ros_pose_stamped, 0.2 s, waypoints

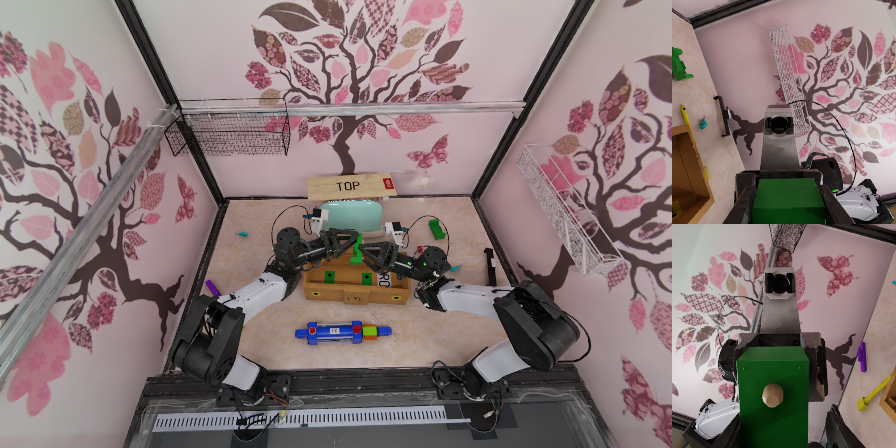R 290 -4 260, 31 94 15, 29 6 -96, 49. L 322 19 278, 31 -95 4, -29 -6 95, 36. Camera -128 71 888, 64 -1 -77, -2 -100 -1
right_pose: {position: {x: 0.2900, y: -0.0044, z: 0.2601}, orientation: {x: -0.650, y: 0.020, z: -0.216, w: 0.728}}
right_gripper: {position: 0.0487}
left_pose: {position: {x: 0.3224, y: 0.0195, z: 0.2784}, orientation: {x: 0.693, y: 0.006, z: 0.220, w: 0.686}}
left_gripper: {position: 0.0359}

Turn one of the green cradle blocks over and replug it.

right_pose: {position: {x: 0.2782, y: -0.0290, z: 0.2556}, orientation: {x: -0.654, y: 0.014, z: -0.214, w: 0.725}}
right_gripper: {position: 0.0491}
left_pose: {position: {x: 0.3295, y: 0.0224, z: 0.2800}, orientation: {x: 0.711, y: 0.025, z: 0.217, w: 0.668}}
left_gripper: {position: 0.0256}
